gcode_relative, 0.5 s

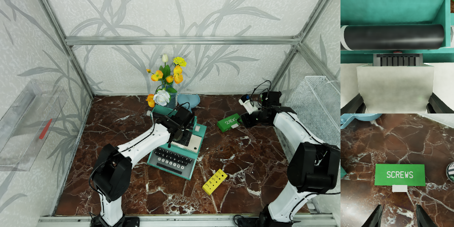R 459 -293 131, 50 26 -82, 46 -89 0, 49. L 363 39 122, 42 -14 -90, -36 -93 -1, 80. Camera -79 74 873, 61 0 -79, 0 -100 0

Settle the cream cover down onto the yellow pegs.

T1 G91 G1 X0.0 Y0.0 Z0.0 A0.0 B0.0 C0.0 S49.7
T2 G91 G1 X-1.0 Y0.4 Z-1.4 A0.0 B0.0 C0.0 S39.4
